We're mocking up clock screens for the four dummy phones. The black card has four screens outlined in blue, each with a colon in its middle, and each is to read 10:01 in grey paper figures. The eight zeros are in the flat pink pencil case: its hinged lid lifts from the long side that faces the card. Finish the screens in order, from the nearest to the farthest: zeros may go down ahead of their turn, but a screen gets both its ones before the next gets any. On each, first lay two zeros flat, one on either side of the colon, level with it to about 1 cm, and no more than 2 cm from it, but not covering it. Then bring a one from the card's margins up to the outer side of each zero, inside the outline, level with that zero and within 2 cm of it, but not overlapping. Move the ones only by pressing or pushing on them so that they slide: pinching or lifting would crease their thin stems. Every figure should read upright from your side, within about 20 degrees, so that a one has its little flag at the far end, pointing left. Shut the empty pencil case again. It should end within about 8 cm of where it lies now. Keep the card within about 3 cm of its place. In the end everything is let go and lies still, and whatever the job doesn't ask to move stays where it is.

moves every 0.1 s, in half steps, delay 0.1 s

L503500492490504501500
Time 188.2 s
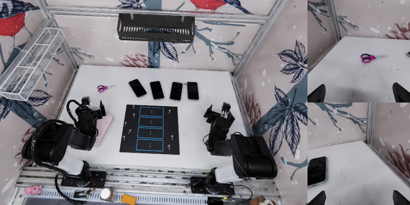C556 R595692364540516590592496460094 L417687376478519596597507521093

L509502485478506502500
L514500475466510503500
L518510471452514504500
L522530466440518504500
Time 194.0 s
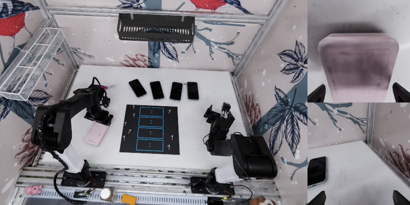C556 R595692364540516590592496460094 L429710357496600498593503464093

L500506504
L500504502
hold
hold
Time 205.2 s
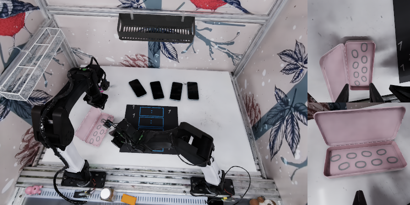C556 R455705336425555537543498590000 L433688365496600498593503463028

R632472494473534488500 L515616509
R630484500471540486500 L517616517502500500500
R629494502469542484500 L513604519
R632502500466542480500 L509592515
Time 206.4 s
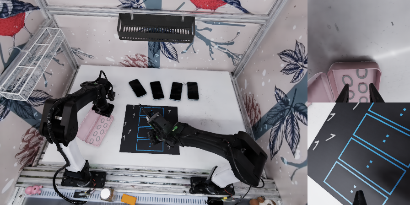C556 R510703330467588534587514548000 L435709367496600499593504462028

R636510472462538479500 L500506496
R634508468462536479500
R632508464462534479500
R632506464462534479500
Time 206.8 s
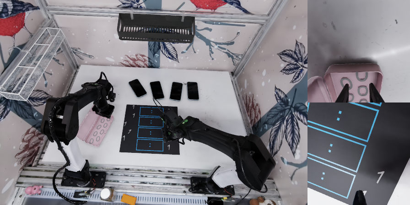C556 R526704329481595525595511529000 L435710367496600498593503462028

R628502462462534481500
R626498464462534481500
R608496466469526484500
R588492469473520486500
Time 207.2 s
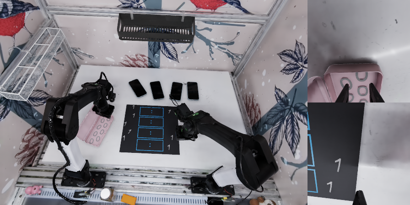C556 R547705326496599509600503504000 L435710367496600498593503462028

R554492472481508491500
R528492478486500495500
R513490481492496499500
R509490485494496498500
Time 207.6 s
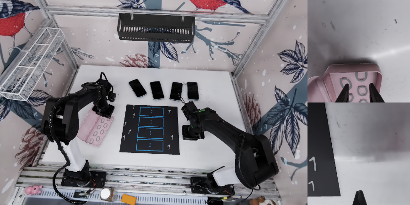C556 R552705324500600503600500499000 L435710367496600498593503462028

R509490487
R509490487
R507490491
R506492494
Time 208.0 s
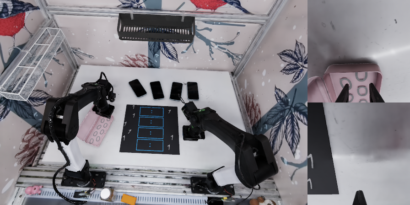C556 R553704322501600500600499500000 L435710367496600498593503462028

R502492498
R500494500
R498496502
R498498502
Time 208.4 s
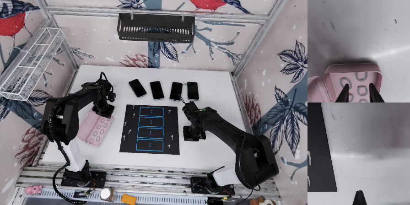C556 R553704322501600500600499501000 L435710367496600498593503462028

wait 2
L504512500
L508524497
L506530500
L506532504
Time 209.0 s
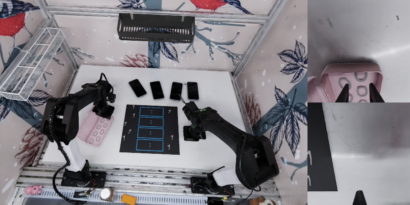C556 R553703322500600500600500501000 L435712365496600497592503462028

L507524510
L507518510
L505512510
L505510508
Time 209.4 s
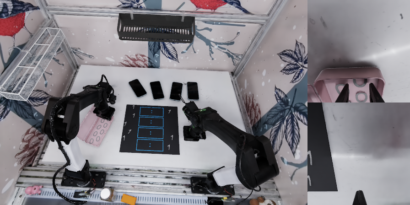C556 R553703322500600501600500501000 L436714365496600498592503462028

L504510506
L504508504
L502504502
hold
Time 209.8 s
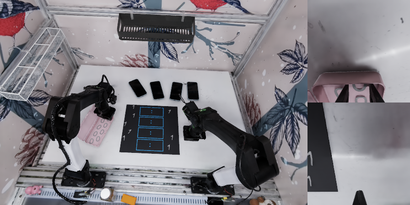C556 R553703322500600501600500501000 L436715366496600498592503462028

hold
L500506500
L500514500
L500516500
L500516500
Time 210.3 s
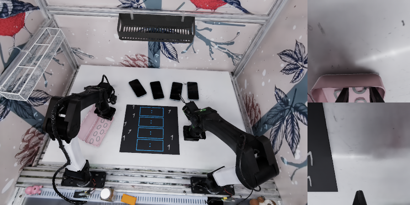C556 R553703322500600501600500501000 L436716366496600499593503462028

L500516498500500500488
L498516496498500500488
L498516496498500502493
L496516494
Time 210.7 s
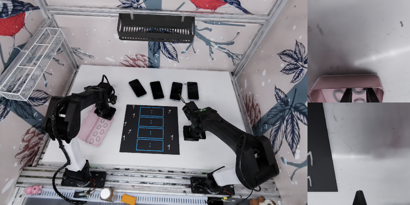C556 R553703322500600501600500501000 L437716366497600499593503463019

L496516494
L496514494
L496514494498500502507
L496514494
L496516494
L496516494
L496514494
L496514494
L496516494
L496516494
L498494498
L500472500
L500446500
L500422504
L512408497
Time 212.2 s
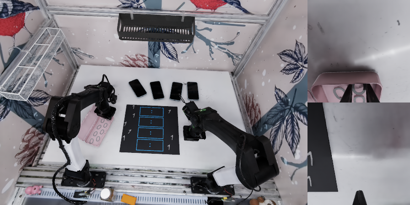C556 R553703322500600501600500500000 L437713367496600497593502463019

L523398484504496502500
L561424457502492502500
L591454435502486502500
L610482422500480502500
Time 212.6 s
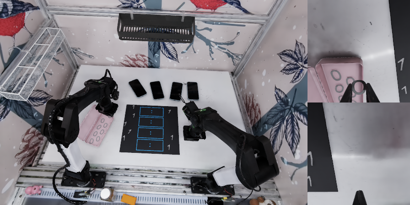C556 R553703322500600501600500500000 L447703363497600499593502463019

L612498415500474502500
L608500422502470502500
L609498430506466500500
L613496435508466497500
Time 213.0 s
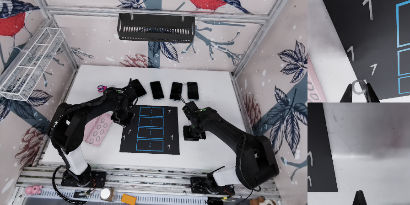C556 R553703322500600501600500500000 L465705349495600496594503467019

L613500435506466498500
L616504437504466500500
L622506441504466500500
L620508445506466498500
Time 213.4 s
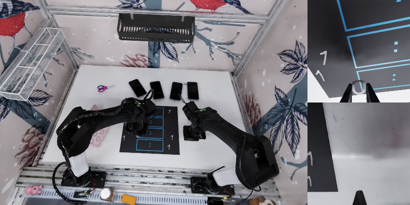C556 R553703322500600501600500500000 L487707334495600496597504477019

L614508445506466498500
L580522466504472498500
L549534484504478498500
L518532501502484500500
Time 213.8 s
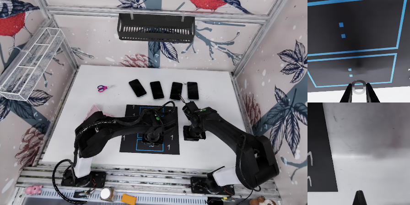C556 R553703322500600501600500500000 L502711325497600496599503487019

L507524510504488500500
L501514508502492500500
L496508506
L495504508
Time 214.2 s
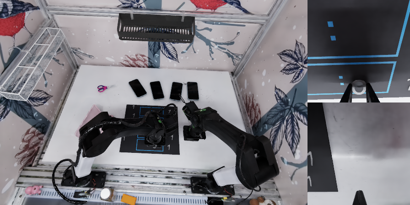C556 R553703322500600501600500500000 L504714325498600497600502491019

L494504506
L492502505
L492504505
L492502503
L492502503
L492502505
L494500504
L494500504
